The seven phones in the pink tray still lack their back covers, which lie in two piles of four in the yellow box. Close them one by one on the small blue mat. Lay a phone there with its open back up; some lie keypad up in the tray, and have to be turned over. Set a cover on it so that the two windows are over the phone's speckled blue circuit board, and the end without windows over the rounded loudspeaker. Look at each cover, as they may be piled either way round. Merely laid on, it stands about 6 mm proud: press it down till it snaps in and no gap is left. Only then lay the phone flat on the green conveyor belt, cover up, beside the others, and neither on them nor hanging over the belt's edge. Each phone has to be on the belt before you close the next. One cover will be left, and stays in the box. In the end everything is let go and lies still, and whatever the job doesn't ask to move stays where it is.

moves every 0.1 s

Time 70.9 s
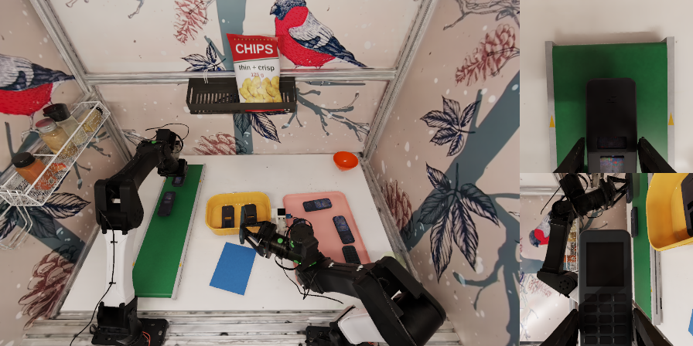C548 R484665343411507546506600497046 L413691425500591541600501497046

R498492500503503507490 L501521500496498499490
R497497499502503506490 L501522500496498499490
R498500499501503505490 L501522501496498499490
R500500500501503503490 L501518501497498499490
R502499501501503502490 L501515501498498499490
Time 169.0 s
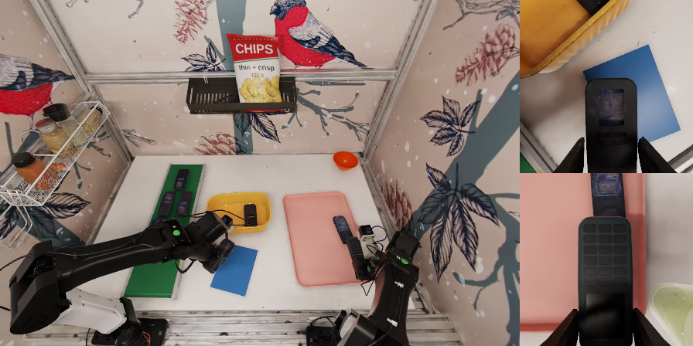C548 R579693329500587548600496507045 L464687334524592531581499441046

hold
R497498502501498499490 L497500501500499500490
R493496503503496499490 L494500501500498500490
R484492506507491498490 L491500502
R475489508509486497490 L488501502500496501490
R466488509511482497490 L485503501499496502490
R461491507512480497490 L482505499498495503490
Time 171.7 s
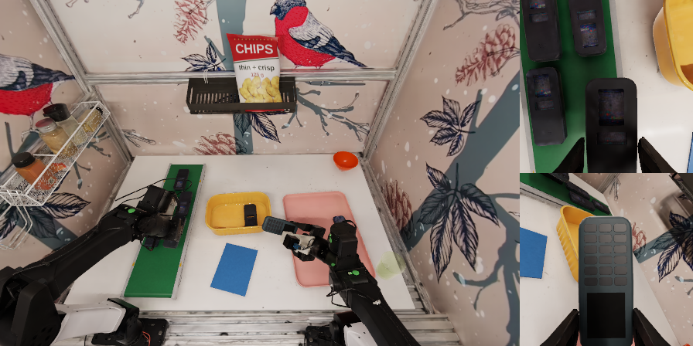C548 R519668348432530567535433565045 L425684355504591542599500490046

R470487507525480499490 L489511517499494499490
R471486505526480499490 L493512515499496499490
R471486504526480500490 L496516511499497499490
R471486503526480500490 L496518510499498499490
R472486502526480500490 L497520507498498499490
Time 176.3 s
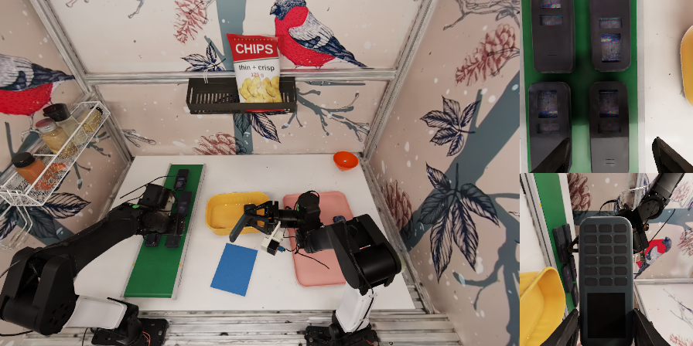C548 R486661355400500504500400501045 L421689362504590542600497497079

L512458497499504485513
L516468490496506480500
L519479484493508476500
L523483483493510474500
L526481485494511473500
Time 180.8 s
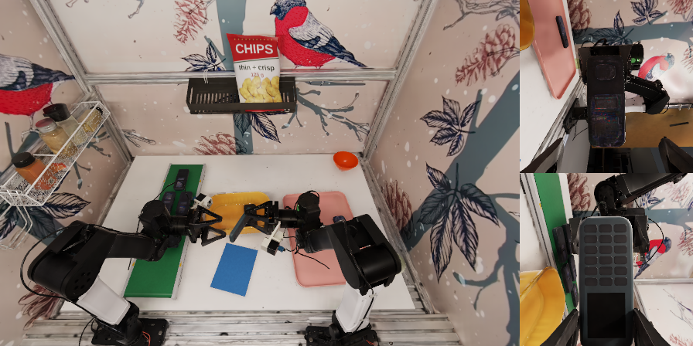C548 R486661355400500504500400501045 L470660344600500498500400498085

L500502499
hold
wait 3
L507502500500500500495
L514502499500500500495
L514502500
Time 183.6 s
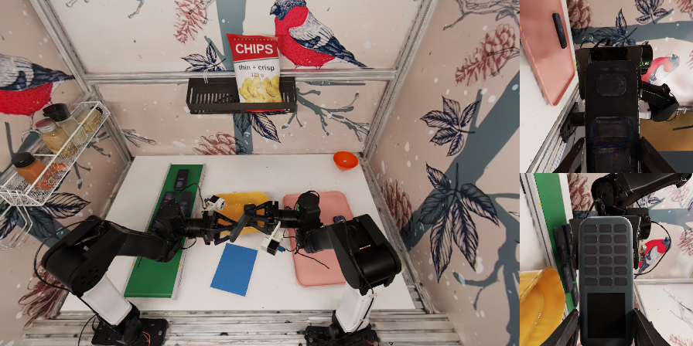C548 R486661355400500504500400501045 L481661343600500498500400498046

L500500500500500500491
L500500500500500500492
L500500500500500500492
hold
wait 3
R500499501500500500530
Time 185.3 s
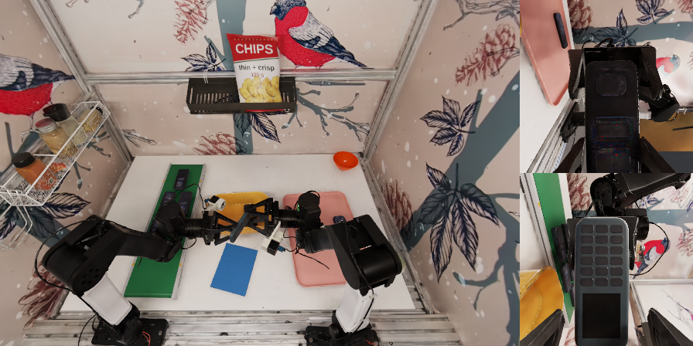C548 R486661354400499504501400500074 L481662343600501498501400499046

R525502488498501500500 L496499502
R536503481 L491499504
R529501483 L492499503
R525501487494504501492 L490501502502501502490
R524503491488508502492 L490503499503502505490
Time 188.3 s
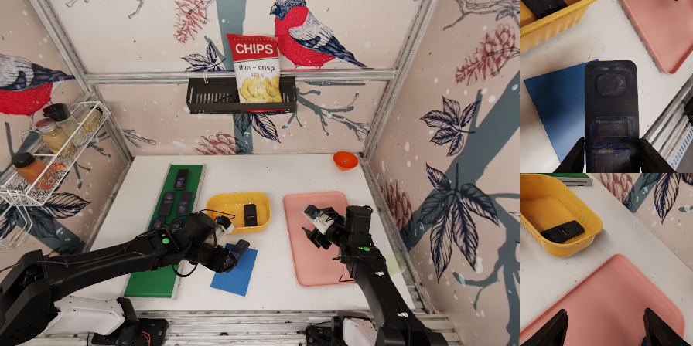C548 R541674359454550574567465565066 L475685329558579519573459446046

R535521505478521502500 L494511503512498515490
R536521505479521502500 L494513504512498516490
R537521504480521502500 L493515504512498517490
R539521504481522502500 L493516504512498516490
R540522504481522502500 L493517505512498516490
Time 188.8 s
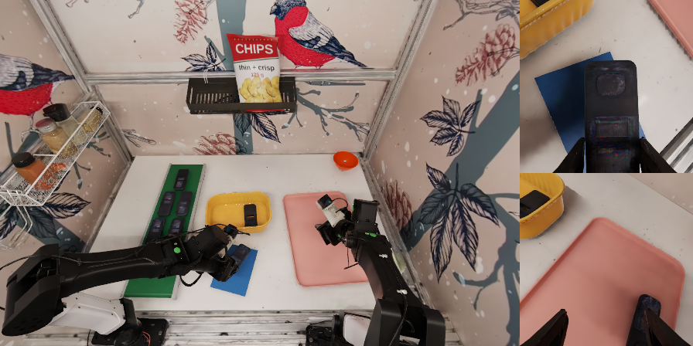C548 R555680362472566569584481551066 L475692327543586529578481441046

R541522505482522502500 L493520506510497514490
R542522505482522502500 L493523506509497513490
R541521504483522502500 L495521507507497510490
R537519503484520502500 L495518506505497507490
R529515501487516501500 L494515505503497505490
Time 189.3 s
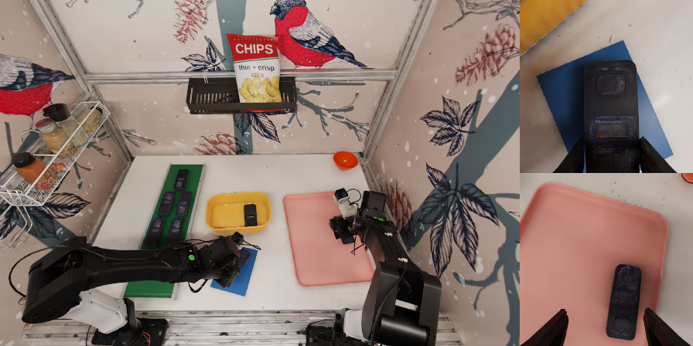C548 R570687365488579560595492530066 L474700328531588536580496440046

R524514500489513501500 L494512503502498503490
R520513499490511501500 L494512501501498503490
R518513499491510501500 L493513500500498504490
R516512499492508501500 L493513500499498504490
R513509498494506501500 L492511499499498503490
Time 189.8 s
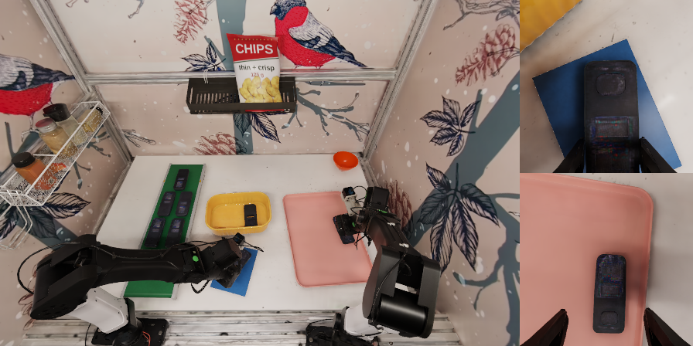C548 R576690365495584553598494519066 L475702329530588537580498440046

R510510498495505501500 L492509500500498503490
R507511498495503501500 L492510499500498503490
R505513499495502502500 L492511499499498504490
R505514499494502502500 L491513499499498504490
R505511499496502501500 L491511499499498504490
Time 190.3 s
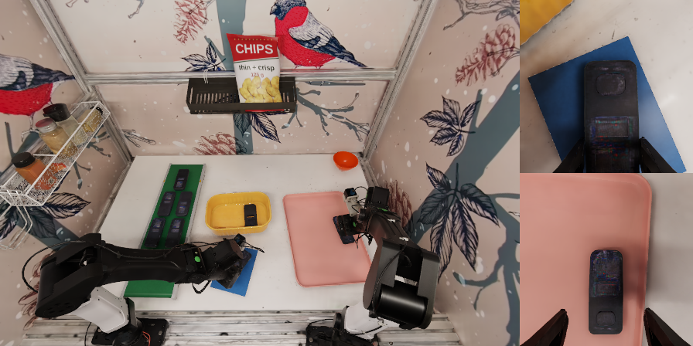C548 R577693365495587550599496516066 L475704329529589536580498440046

R504508499497502501500 L492508499499499503490
R504505499 L491507499499498503490
R504505499 L491507499499498503490
R503505499 L491507499499498503490
R503505499 L491507499499499503490
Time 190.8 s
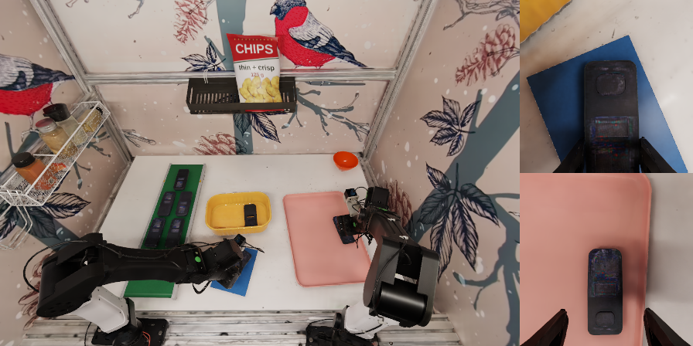C548 R578694365495587549599497515066 L475705329529589536580499440046

R503504499 L492506498500499503490
R502502499 L494504498
L496502500
L498501501
hold
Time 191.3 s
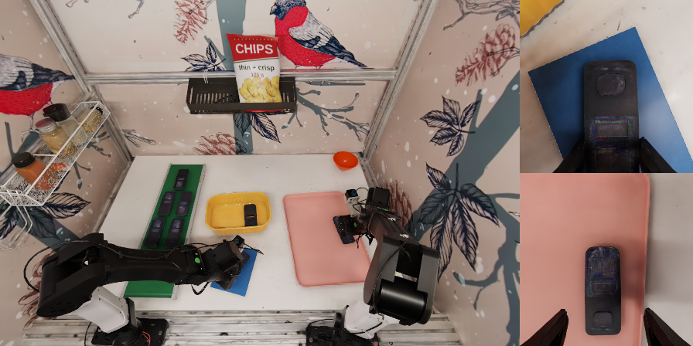C548 R579695365496588548599497514066 L473706329527589536580500440046

hold
hold
hold
L499500499499499500537
L499499500499500500537
L500499500499500500523
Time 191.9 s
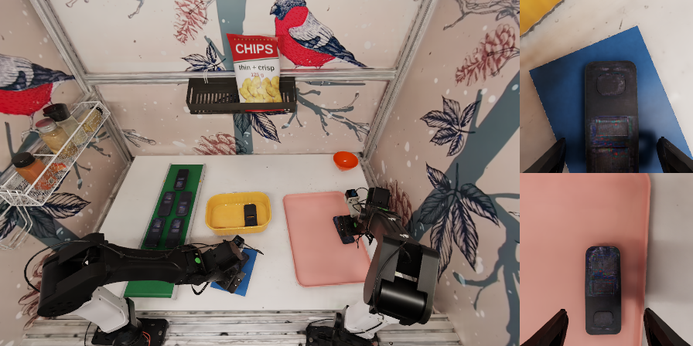C548 R579695365495588548599498514066 L473706329526589537581501441081

hold
L502492500501500498500
L505485501502500495500
L507476502503500493500
L508468504504500491500
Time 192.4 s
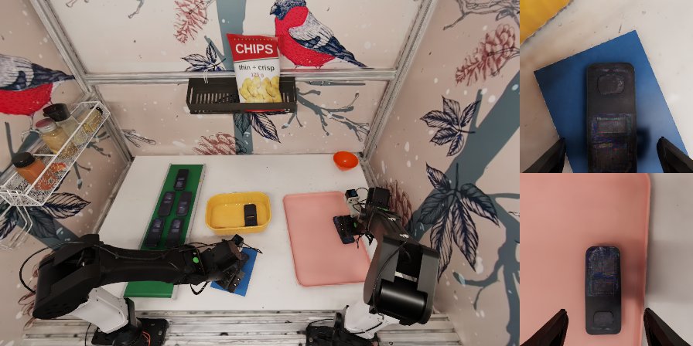C548 R579695365495588548599498514066 L473703329528588537581499441081

L509458509503496493480
L509451515501493496480
L511445527499486498489
L508445537497481500500
L503464541495478503500
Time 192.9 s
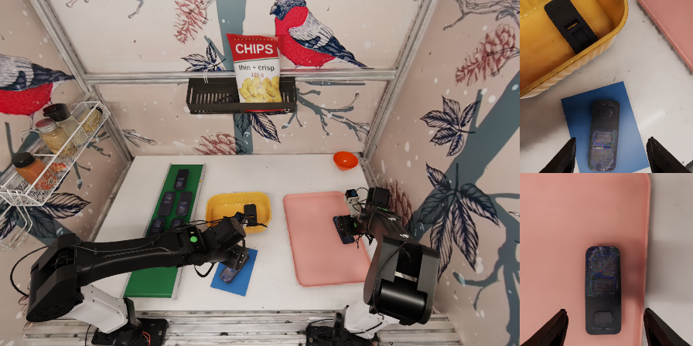C548 R579695365495588548599498514066 L480683339530585543587493452062

L500485540493479506500
L496499532493482507500
L498501534494483506500
L502498537495483504500
L505497540496483503500
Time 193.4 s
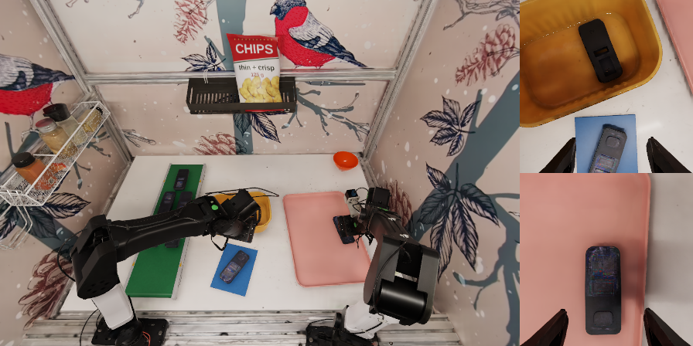C548 R579695365495588548599498514066 L483680354515590542596496474062

L505498541496483503500
L504500540496482503500
L503500539496483503500
L502504539496483503500
L501508538496482503500
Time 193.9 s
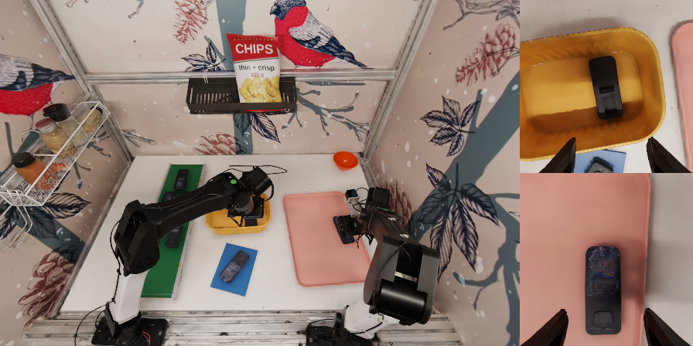C548 R579695365495588548599498514066 L488680372506591541600496495062

L501511536496483503500
L497519523497487503500
L494523511498492502500
L492523503498495502500
L496521504500497500500
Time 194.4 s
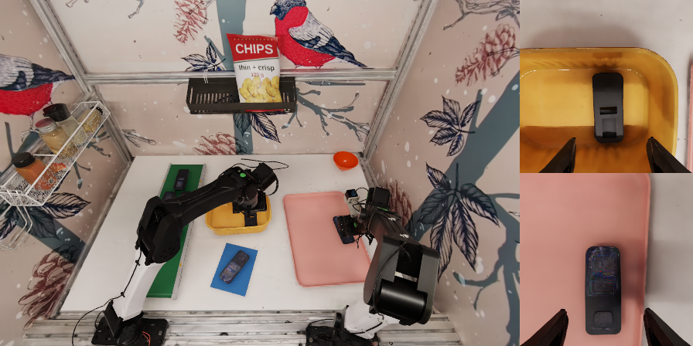C548 R579695365495588548599498514066 L489687379499593538600498507062

L499517507501497499500
L499515507
L499511507
L498513506
L497515504501499500500
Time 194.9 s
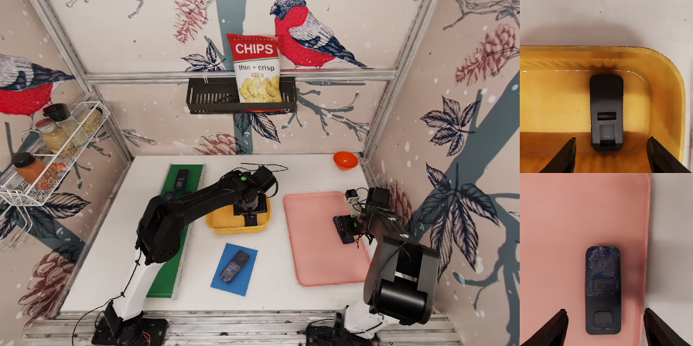C548 R579695365495588548599498514066 L489691380500592539600496508062

L497516504
L497514504
L499507505
L499504505
L498503504
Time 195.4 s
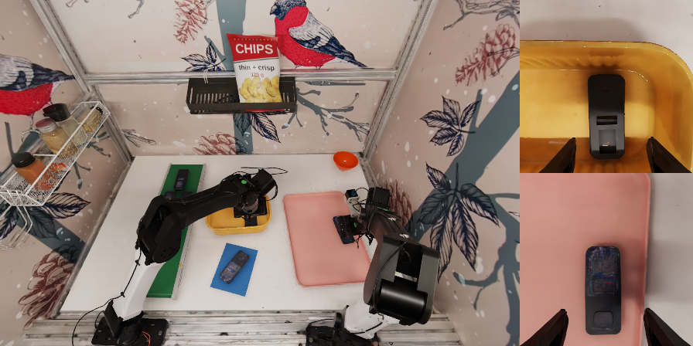C548 R579695365495588548599498514066 L489694380500592539600496508062

L497504503
L496504503
L496504503
L497502502
L498502501
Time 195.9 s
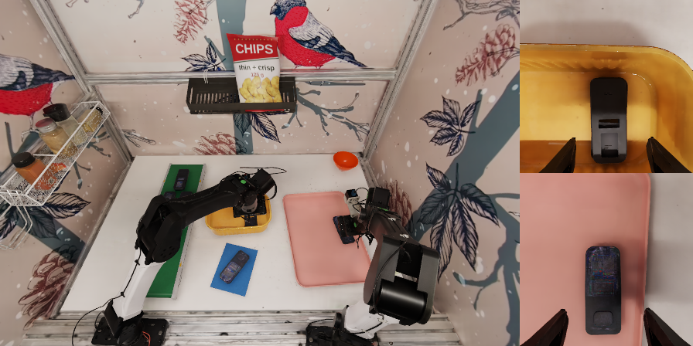C548 R579695365495588548599498514066 L489694381500592540599496509062

hold
hold
hold
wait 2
L501507501
L501513502499501501500
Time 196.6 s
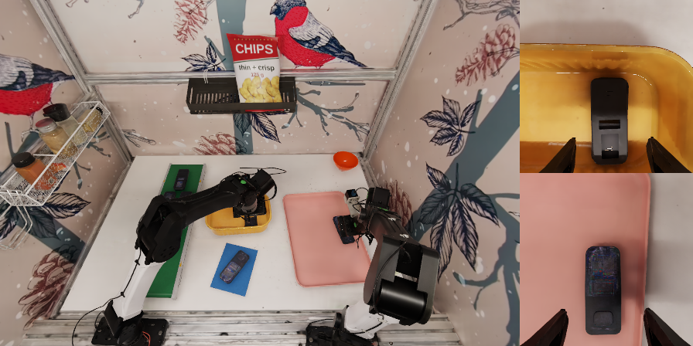C548 R579695365495588548599498514066 L488695381500592540599496509062

L500513502
L500515501
L500512501499501502500
L501508502
L501508502
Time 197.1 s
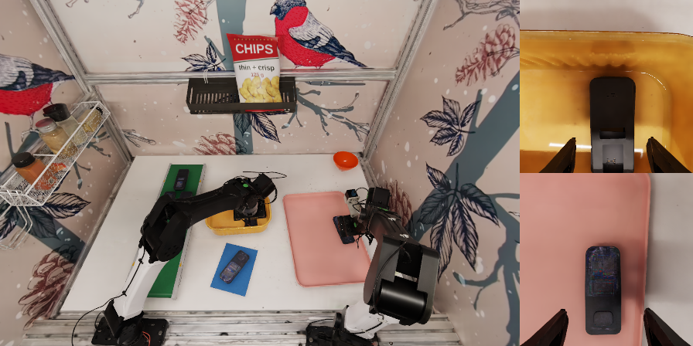C548 R579695365495588548599498514066 L488701381497593538600499510062

L502506502499501500500
L502503502
L502506502499501500500
L502507502
L502507501499501501500
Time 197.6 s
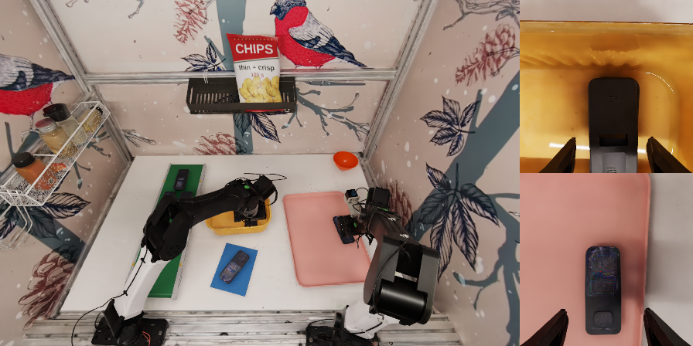C548 R579695365495588548599498514066 L488704381497593537600500510062

L502503501
L502500501
L502497502
L503496502
L503496502
L503496502
L502496502
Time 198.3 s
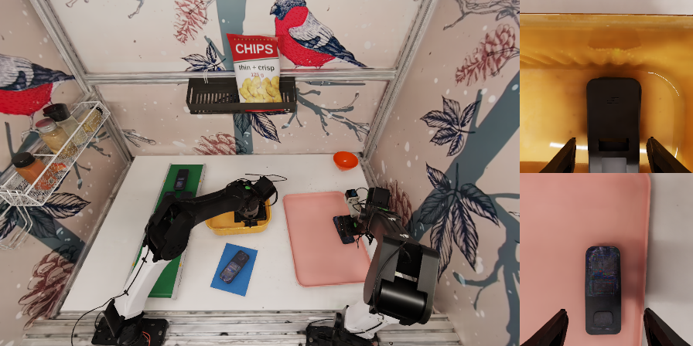C548 R579695365495588548599498514066 L488705382496593537600500510062

L501497501
hold
hold
hold
R500501501 L500500500500500500475
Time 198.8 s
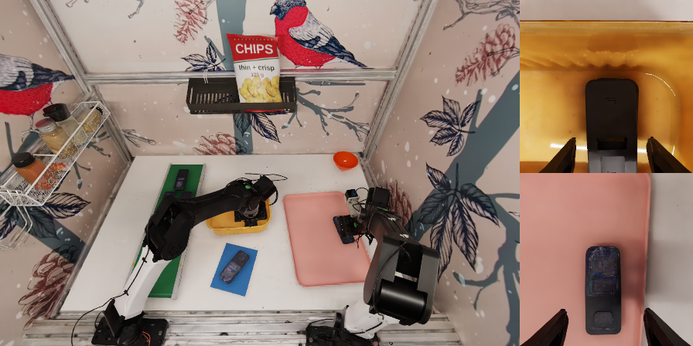C548 R579695365495588548599498514066 L488704382496593537600500509056

R499503502 L500500500500500500475
R499505502 L500500500500500500487
R500507503 L500500500500500500492
R500508503 L501494501501500498492
R499510502 L502488502502500497492
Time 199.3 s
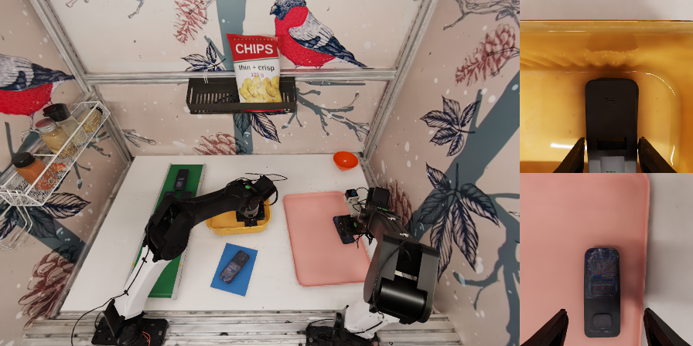C548 R579695365496587548599497514066 L488704382496593537600501509046

R499512502 L503480502503500496490
R498514502498500500500 L504472502504500496490
R497516502 L503457501503500497490
R497516502 L501443500502500498490
R498512501 L501445500502500497490
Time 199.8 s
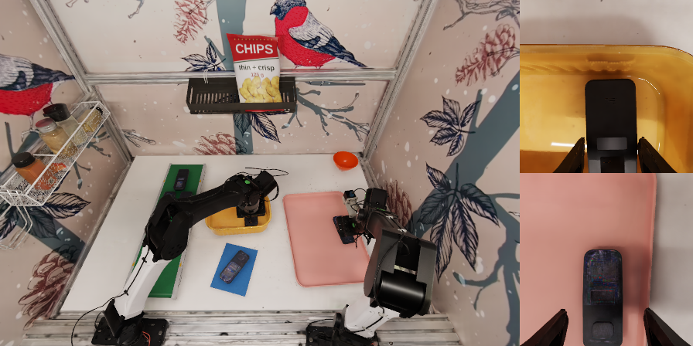C548 R578698366495588547599498515066 L490697383498593538600499509046

R499511501 L494450489500503499490
R499512501 L487455477498506502490
R498513500 L486454473498508502490
R498513499498501501500 L487461465500512500490
R499512499 L486473457500516499490
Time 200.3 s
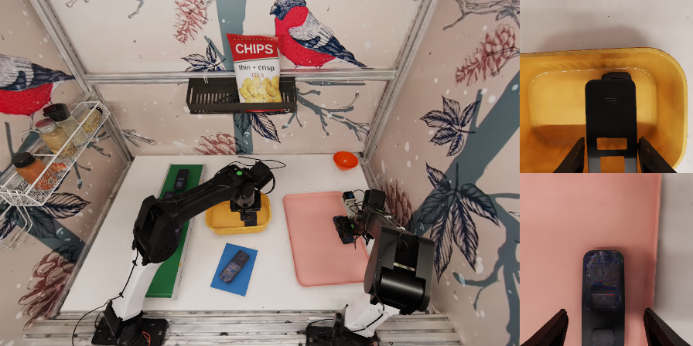C548 R578701367495588547599498515066 L484685377497593537600503502046

R499510499 L487486452500518499490
R499510499498501501500 L494489454501520496490
R499510499 L497489458502520494490
R499510499497501501500 L498489460502520493490
R499510499 L498488460503520493490
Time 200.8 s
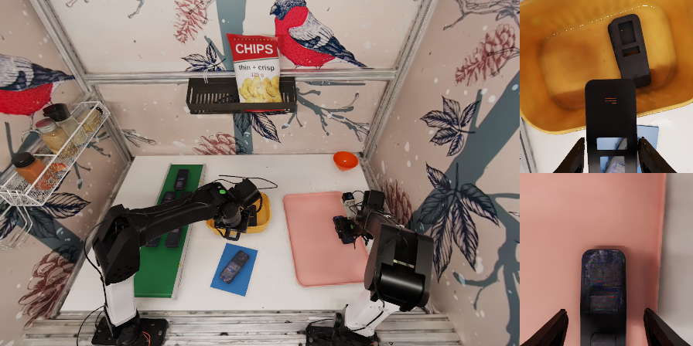C548 R578703367494589546599499515066 L476684358502594534598505480046

R499509499 L498489459503520493490
R499508500 L497491458502520494490
R499508500 L498497459501520494490
R499509500 L498503459501520494490
R499509499498501501500 L497508459501519495490
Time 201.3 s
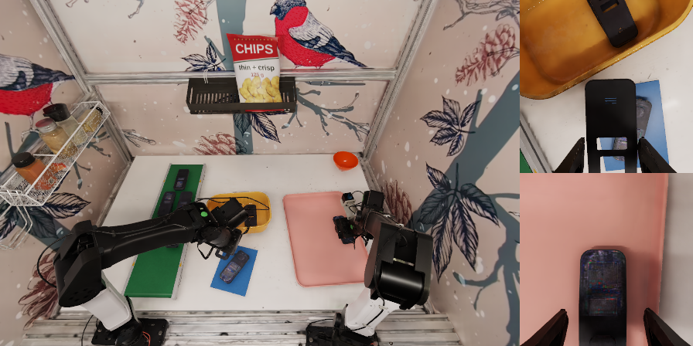C548 R578703367494589546599499515066 L471686342511594532590504458046

R499509498 L501504471501514495490
R499508498 L506506481501511494490
R499508498 L509510487502509493490
R499508499 L506515486501508494490
R499508499 L507512486501507494490
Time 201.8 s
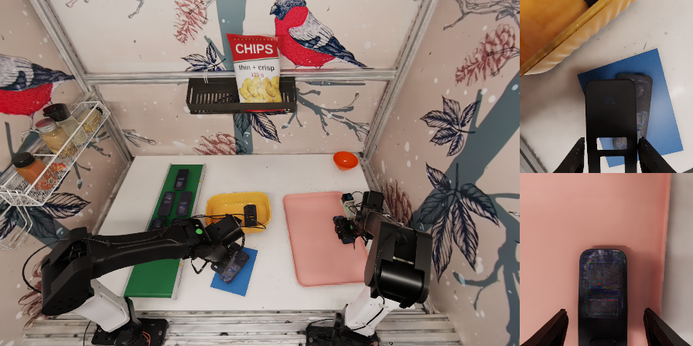C548 R578704367494589545599499515066 L469693335513594530585505447046

R499508498 L509506489501506493490
R499507498 L510502492502505492490
R499507498 L508501492501504493490
R499508498498501501500 L508501493501504494490
R499506498 L508501492501504494490
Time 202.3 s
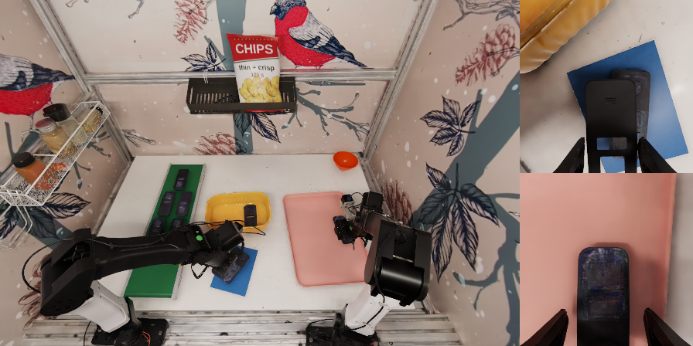C548 R578706367494589544599500515066 L470696333516594530583504444046

R499504499 L507503492501504494490
R499502500 L505504491500504495490
L505501492500504495490
R499502499 L507498494500503495490
R499502499 L507497494500503495490
